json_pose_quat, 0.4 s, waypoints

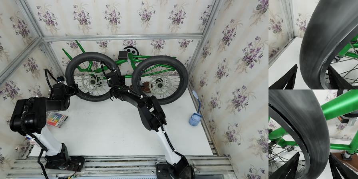R 531 87 198, 93 18 -32, 20 -98 2, 75. L 461 403 148, 93 16 -33, 25 -94 24, 75. Camera -156 -99 840, 67 5 -74, 8 -100 0
{"right": {"position": [0.531, 0.087, 0.198], "rotation": [0.050, -0.807, -0.085, -0.583], "gripper": 0.075}, "left": {"position": [0.461, 0.403, 0.148], "rotation": [0.024, 0.797, 0.173, 0.579], "gripper": 0.075}}

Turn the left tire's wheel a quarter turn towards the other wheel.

{"right": {"position": [0.534, 0.082, 0.191], "rotation": [0.038, -0.812, -0.089, -0.576]}, "left": {"position": [0.461, 0.403, 0.147], "rotation": [0.023, 0.797, 0.174, 0.578]}}
